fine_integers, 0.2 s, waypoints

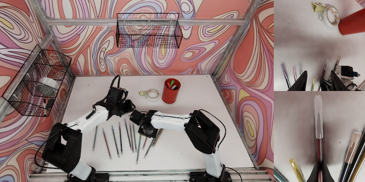R 247 -5 14, 17 -5 -98, -36 -93 -1, 5. L 356 94 131, 44 -50 -74, 1 -83 56, 43. Camera -117 64 875, 63 -1 -78, -1 -100 0
24653,-539,1383,30586,-5654,2714,544,35556,9391,13112,24883,1888,5775,4337

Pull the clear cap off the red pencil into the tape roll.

24641,-1539,5383,30390,-5533,2570,0,35608,9368,13191,24918,1828,5813,4378
